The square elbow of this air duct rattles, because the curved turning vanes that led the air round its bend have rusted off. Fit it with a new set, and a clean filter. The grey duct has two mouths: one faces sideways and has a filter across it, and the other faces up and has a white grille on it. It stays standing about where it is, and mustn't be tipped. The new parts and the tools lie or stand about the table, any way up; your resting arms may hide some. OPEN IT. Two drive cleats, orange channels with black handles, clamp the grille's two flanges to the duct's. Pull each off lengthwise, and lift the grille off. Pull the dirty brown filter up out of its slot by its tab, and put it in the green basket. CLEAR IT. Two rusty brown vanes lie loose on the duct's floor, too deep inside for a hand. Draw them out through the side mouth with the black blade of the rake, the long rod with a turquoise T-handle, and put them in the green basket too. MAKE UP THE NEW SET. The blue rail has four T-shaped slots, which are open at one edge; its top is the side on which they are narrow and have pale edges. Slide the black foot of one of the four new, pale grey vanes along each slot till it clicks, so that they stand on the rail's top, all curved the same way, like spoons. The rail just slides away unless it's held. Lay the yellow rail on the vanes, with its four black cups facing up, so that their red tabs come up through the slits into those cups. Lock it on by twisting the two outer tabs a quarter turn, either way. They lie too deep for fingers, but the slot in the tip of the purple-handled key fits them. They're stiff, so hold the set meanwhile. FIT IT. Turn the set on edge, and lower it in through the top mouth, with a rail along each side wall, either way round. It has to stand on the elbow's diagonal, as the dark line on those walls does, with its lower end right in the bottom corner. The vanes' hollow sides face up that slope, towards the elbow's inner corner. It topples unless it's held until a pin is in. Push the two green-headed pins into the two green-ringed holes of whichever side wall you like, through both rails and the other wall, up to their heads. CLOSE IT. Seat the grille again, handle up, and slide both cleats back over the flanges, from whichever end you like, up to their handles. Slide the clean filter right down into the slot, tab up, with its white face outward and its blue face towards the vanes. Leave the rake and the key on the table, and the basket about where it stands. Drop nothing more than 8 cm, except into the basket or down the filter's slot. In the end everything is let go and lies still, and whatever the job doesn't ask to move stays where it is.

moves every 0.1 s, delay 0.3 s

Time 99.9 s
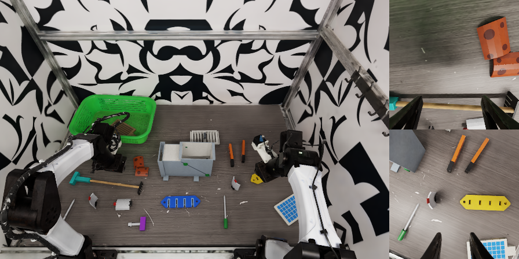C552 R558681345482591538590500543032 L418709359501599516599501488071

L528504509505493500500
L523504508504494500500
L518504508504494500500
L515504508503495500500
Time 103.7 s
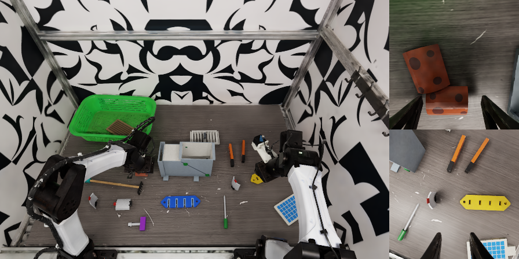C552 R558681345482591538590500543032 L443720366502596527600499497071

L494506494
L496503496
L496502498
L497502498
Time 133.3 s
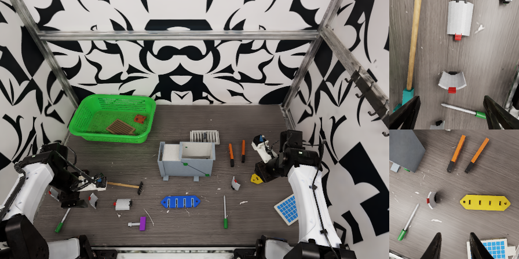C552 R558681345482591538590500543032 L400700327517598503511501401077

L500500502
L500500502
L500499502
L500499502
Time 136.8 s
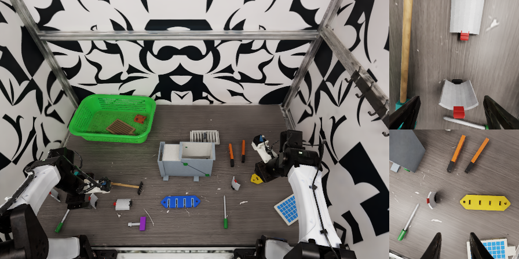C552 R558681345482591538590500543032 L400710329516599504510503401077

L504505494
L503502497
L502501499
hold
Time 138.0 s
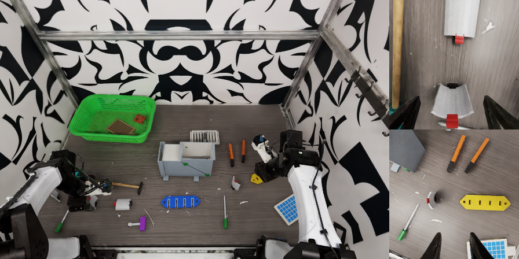C552 R558681345482591538590500543032 L402711327518598502510500401068

L500500500500500500460
L500500500500500500460
hold
hold
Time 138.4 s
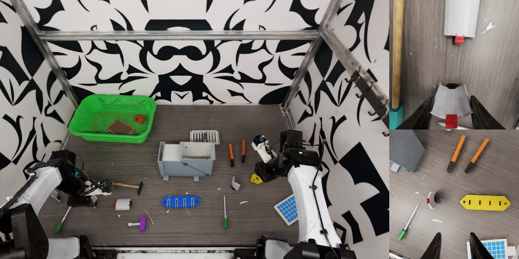C552 R558681345482591538590500543032 L402711327518598502510500401044

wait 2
L511492502499502501490
L522483505498503503490
L532478508497503503490
L534475511498500504490
L533477509497497505490
L520484504496496505490
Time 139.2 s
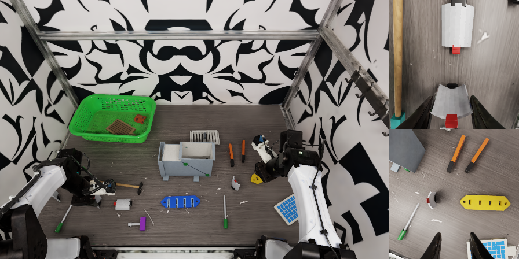C552 R558681345482591538590500543032 L409709329518598500504499400044

L520487503497495505490
L524488503498495505490
L534486504500497505490
L524488505501497504490
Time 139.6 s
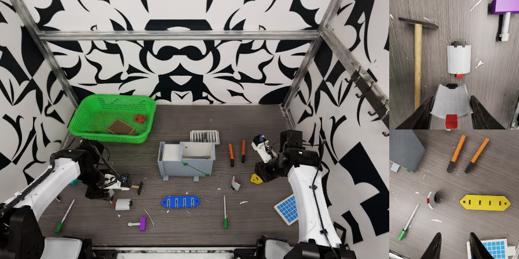C552 R558681345482591538590500543032 L419704331516599497501497400044

L523490505502495503490
L526492503502495503490
L536491503502497503490
L527491506503497503490
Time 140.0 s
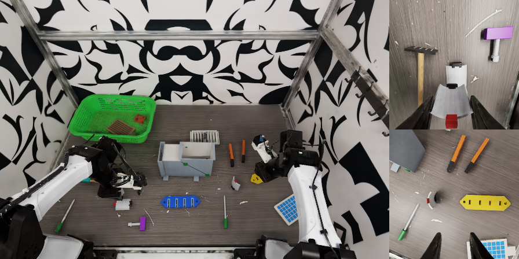C552 R558681345482591538590500543032 L430702330515599496500495400044

L526493507504495502490
L529496505505495501490
L538497503506496500490
L530496507506496500490
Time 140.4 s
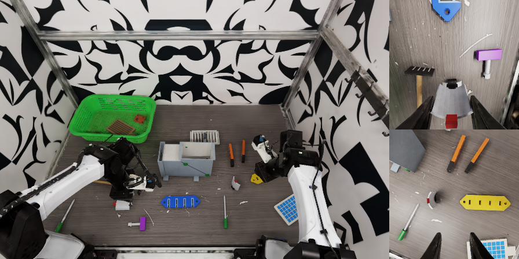C552 R558681345482591538590500543032 L441702328513599494501494400044

L530497508507495499490
L533499507507495498490
L541501503507497497490
L532499505507497497490
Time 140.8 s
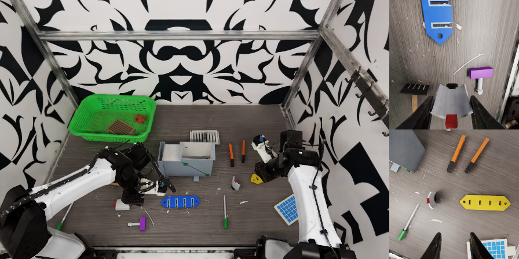C552 R558681345482591538590500543032 L451703325513599494500494400044

L531500506507496497490
L530500506507495496490
L531503505507496496490
L529502504506497496490
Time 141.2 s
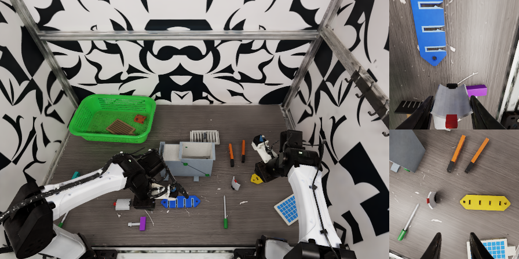C552 R558681345482591538590500543032 L461705322514599495501495400044

L523501507506497497490
L519501508506497498490
L516501508505497499490
L515501508506498499490
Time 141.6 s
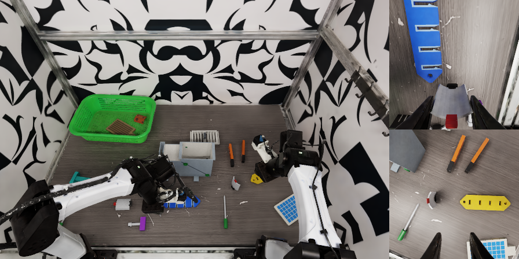C552 R558681345482591538590500543032 L468707319516599496501496400044

L513500509506498499490
L513499509506498499490
L512500509505498499490
L512500509505498499490
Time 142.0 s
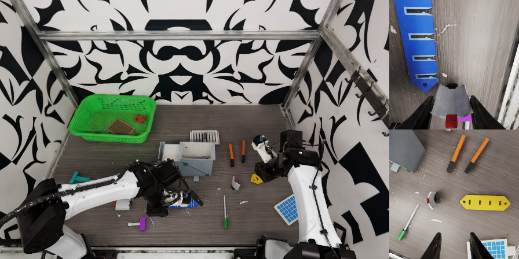C552 R558681345482591538590500543032 L471710317516599496502496400044

L511498510505499499490
L509496511506499498490
L508496511505499498490
L508496511505499498490
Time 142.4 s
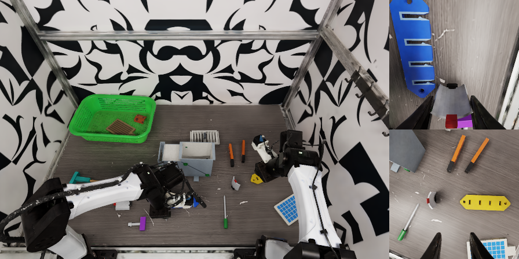C552 R558681345482591538590500543032 L473711317515599496503496400044

L507496510505499499490
L506496510505499499490
L506496510505500499490
L505496508504500499490
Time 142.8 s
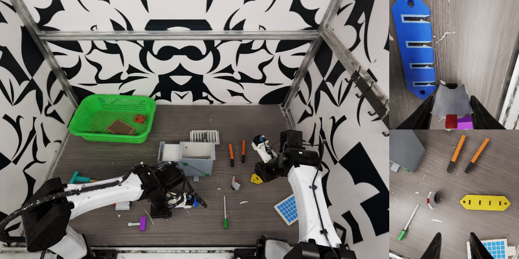C552 R558681345482591538590500543032 L473711317516599497504496400044

L503496505
L501498502
hold
hold
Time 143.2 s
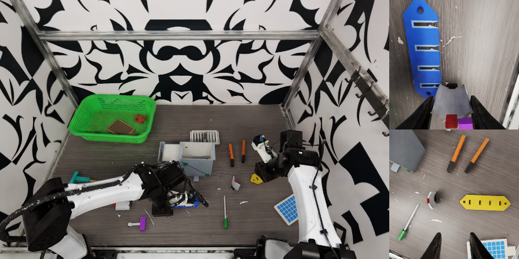C552 R558681345482591538590500543032 L475711319516599501504500400044

hold
L500501501499500500490
L501503503498500499490
L500504504
L501504504
L501502505
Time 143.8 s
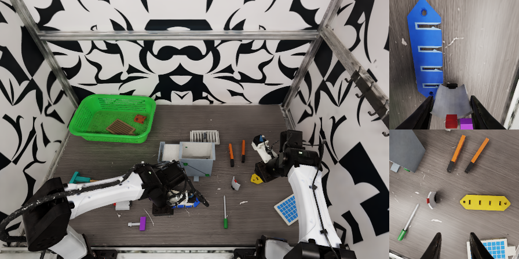C552 R558681345482591538590500543032 L475711320516599501504501400044

L500501507
L500501508
L499501508
L499501508
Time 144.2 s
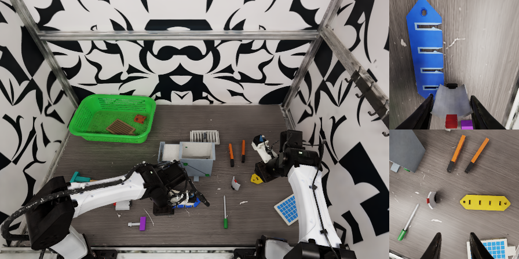C552 R558681345482591538590500543032 L476711320516599501504500400044

L499501508
L499501508
L499501507
L498501505
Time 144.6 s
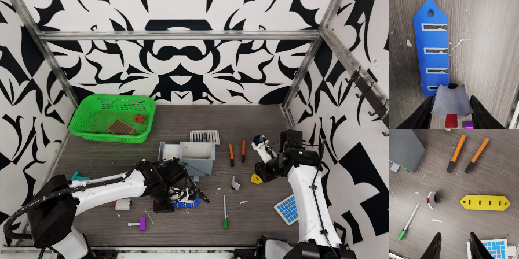C552 R558681345482591538590500543032 L476711323517599501504501400044

L498501503
L498501502
L498501501
L498501501
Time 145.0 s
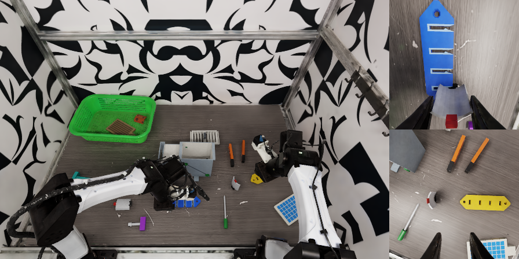C552 R558681345482591538590500543032 L476711324517599501504501400044

L498501501
hold
hold
hold
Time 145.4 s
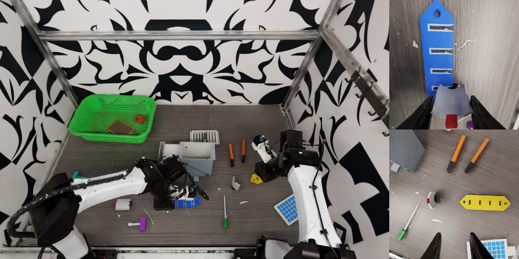C552 R558681345482591538590500543032 L476711325517598501504500400044

hold
hold
L500501500500500501540
L500501500500500501540
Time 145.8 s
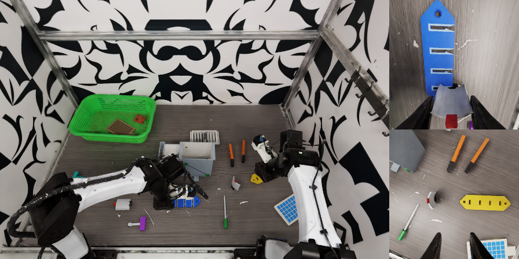C552 R558681345482591538590500543032 L475711325518598500504499400044

L500501500500500500540
L500498500501500500510
L500498500
L500498500
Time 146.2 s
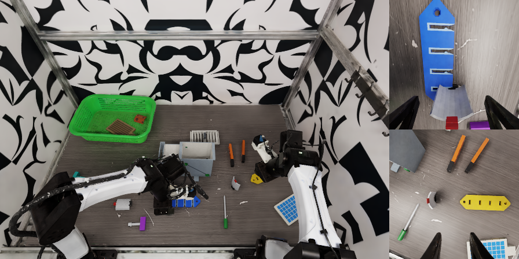C552 R558681345482591538590500543032 L475712325517599499504499400086

L500498500
L500498500
L498505504501498500500
L496511507501497500500
L495516509501496500500
L493518508500496501500
L493520504500497501500
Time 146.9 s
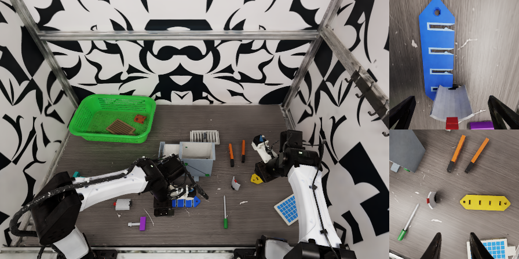C552 R558681345482591538590500543032 L476712325517598500504499400089

L495520501
L495520499
L496519500
L496519500
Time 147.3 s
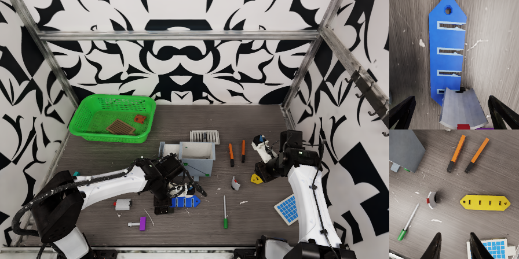C552 R558681345482591538590500543032 L475715327519598502506501400089

L496519500499499502500
L495517499498498503500
L495514499498499502500
L494512499499499502500
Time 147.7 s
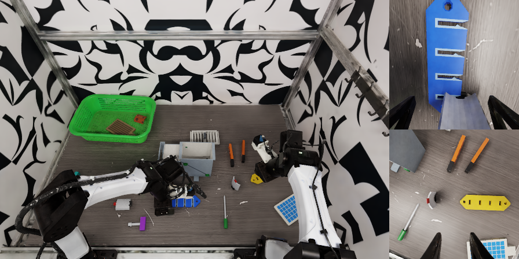C552 R558681345482591538590500543032 L475718328519598502506501400089

L494510499
L494510498498499502500
L494509498498499503500
L495508498498499502500
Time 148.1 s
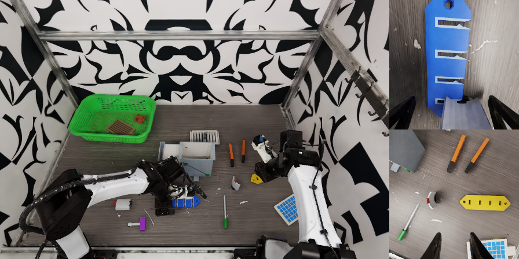C552 R558681345482591538590500543032 L475719328519598502506501400089

L496506498
L497503498
hold
hold
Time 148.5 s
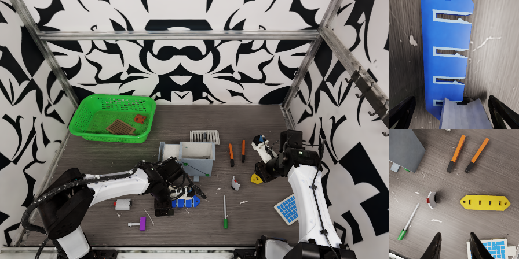C552 R558681345482591538590500543032 L474721328518598501507500400089

hold
L501499500500500500460
L501499500500500500460
L501499500500500500460
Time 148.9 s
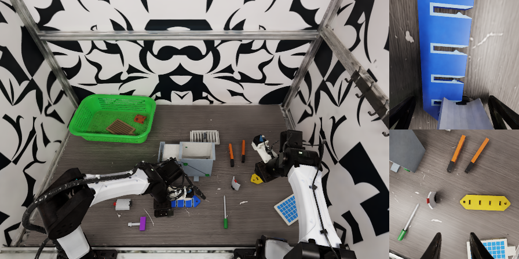C552 R558681345482591538590500543032 L474722327517598501507500400089

L500500500500500500460
L500500500500500500460
L500500500500500500460
L500500500500500500460
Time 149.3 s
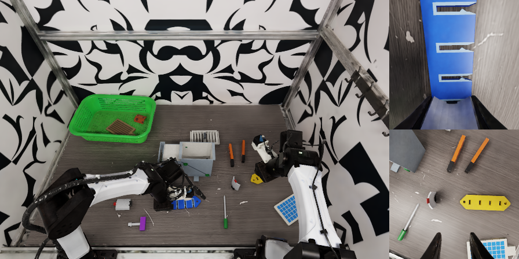C552 R558681345482591538590500543032 L474722327517598501507500400046

hold
hold
hold
hold
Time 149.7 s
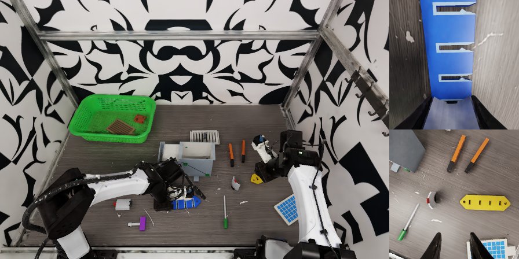C552 R558681345482591538590500543032 L474722327517598501507500400046

hold
L501500500500500500533
L501499500500500500533
L501500500500500500529
L500500500
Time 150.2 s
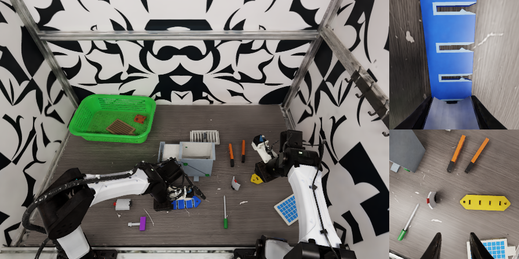C552 R558681345482591538590500543032 L474722327517598501507500400049

L500500500
hold
hold
L500490500
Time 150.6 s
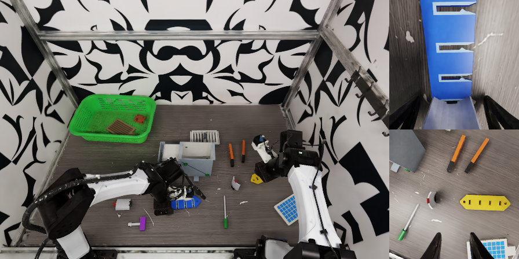C552 R558681345482591538590500543032 L474722327517599501507500400078

L500480500
L501470501
L503461501
L502456501
L500455500
L497455502501499500500
L494455504501498501500
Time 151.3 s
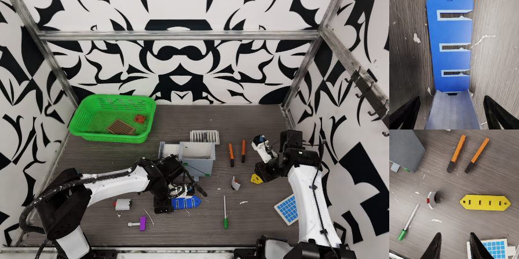C552 R558681345482591538590500543032 L474715328517599500507499400078

L482459509501494503500
L469463513500491506500
L461468514499489507500
L456475512499489508500
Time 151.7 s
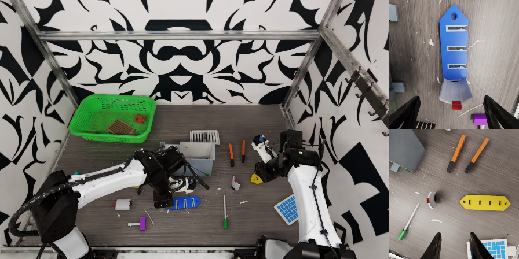C552 R558681345482591538590500543032 L475704330517599501509499400078

L453481508498490508500
L451484506498490508500
L451486505498491508500
L451489504498492507500
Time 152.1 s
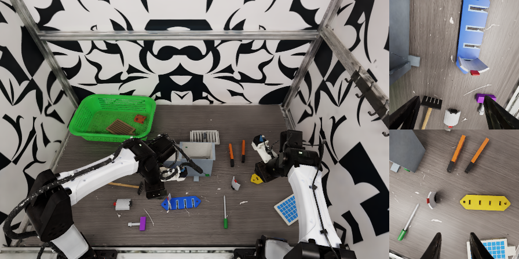C552 R558681345482591538590500543032 L465699335510600500520498402078

L451491502497493507500
L449494498496494507500
L448497494495494507500
L449498492495495507500
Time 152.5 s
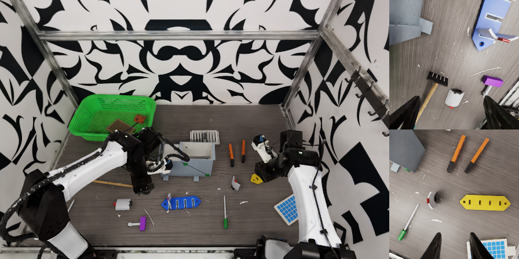C552 R558681345482591538590500543032 L449697339502600497535496406078

L450498491496496506500
L451498490496497505500
L451499489496497505500
L451499488496498504500
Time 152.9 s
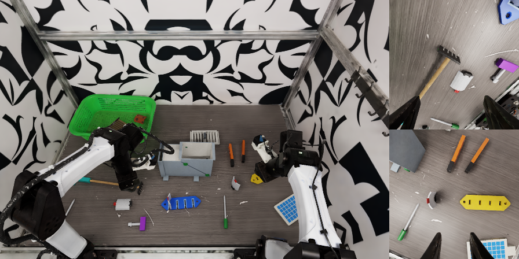C552 R558681345482591538590500543032 L435698340498600492544494410078

L452499487496498504500
L453499486496499503500
L454499485496500502500
L454499484496501502500
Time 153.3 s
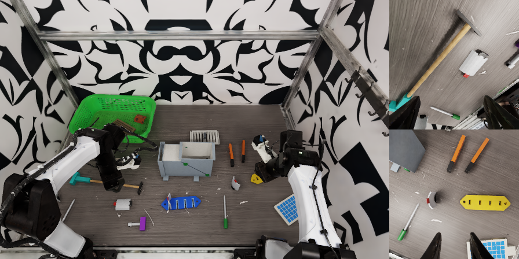C552 R558681345482591538590500543032 L418700339494599488553492415078

L455499484497502501500
L456499484498503501500
L456499485499504501500
L457499487500505501500
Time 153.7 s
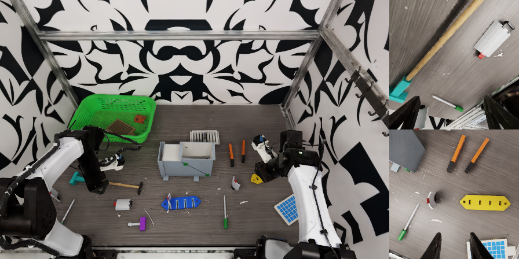C552 R558681345482591538590500543032 L403701337494598484558490419078

L456498488502506501500
L456498489503507502500
L456497490503508502500
L459495493504509503500
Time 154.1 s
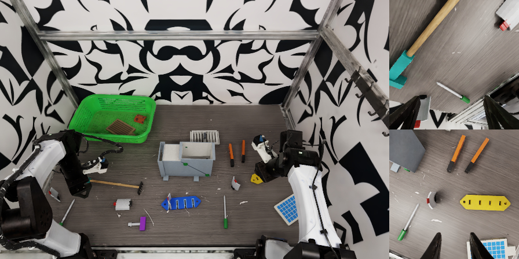C552 R558681345482591538590500543032 L390702334494598482560489421078

L463495496504510503500
L469494499503509503500
L474494500503509503500
L478493502503507503500
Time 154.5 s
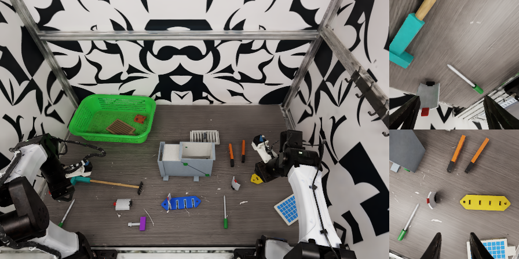C552 R558681345482591538590500543032 L376703331493599485559492420078

L481493504503506504500
L484493506503505504500
L486494507502505503500
L487494506502504503500
